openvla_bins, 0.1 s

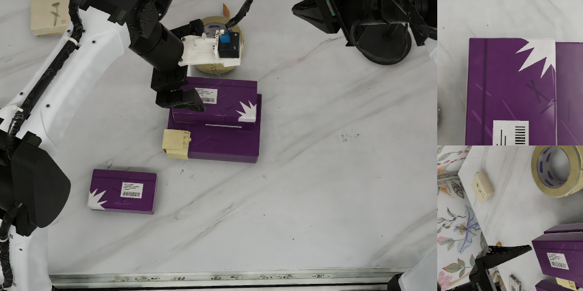R 123 -204 684, -67 -15 73, 51 63 59, 0. L -29 -110 775, 52 34 79, -8 93 -35, 94. Camera 851, 0 -35 -94

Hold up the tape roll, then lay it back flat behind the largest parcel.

123 128 132 130 132 123 35 126 125 126 131 132 125 239
